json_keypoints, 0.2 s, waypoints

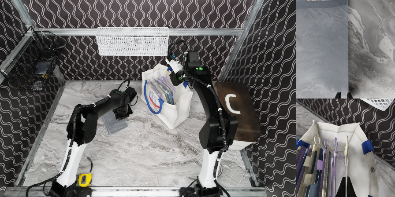R 521 -185 270, 64 36 -68, 58 -81 12, 2. L 425 100 16, 16 14 -98, 47 -88 -5, 12. Camera -129 -55 885, 63 0 -78, 0 -100 0
{"right": {"points": [443.8, -228.4, 351.4, 514.5, -176.3, 268.9, 527.4, -194.3, 271.5]}, "left": {"points": [406.4, 83.8, 133.4, 432.4, 86.1, 15.2, 417.7, 114.0, 16.8]}}

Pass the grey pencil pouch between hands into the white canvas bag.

{"right": {"points": [455.4, -220.4, 331.3, 516.5, -159.2, 245.1, 543.5, -195.4, 250.6]}, "left": {"points": [405.7, 83.0, 140.5, 426.1, 90.1, 22.1, 416.9, 107.9, 23.3]}}
